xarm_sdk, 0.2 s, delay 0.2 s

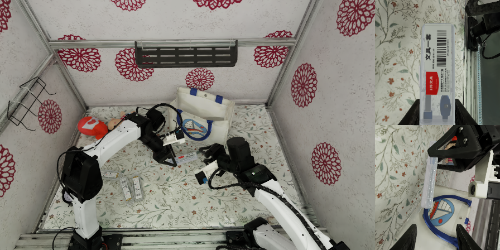R 261 -126 225, 57 63 -52, 41 33 85, 52. L 274 -1 167, -31 -61 -73, -88 -11 47, 40. Camera -128 -56 892, 63 -1 -77, -2 -100 -1
right.set_servo_cartesian([260.7, -126.0, 224.9, 121.6, -4.2, 135.1])
right.set_gripper_position(476)
left.set_servo_cartesian([273.7, -0.9, 167.2, 147.2, -30.4, -64.9])
left.set_gripper_position(370)

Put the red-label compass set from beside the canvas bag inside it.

right.set_servo_cartesian([260.3, -124.6, 226.9, 121.0, -4.0, 135.5])
right.set_gripper_position(474)
left.set_servo_cartesian([276.1, -4.0, 186.6, 146.9, -36.1, -65.9])
left.set_gripper_position(0)
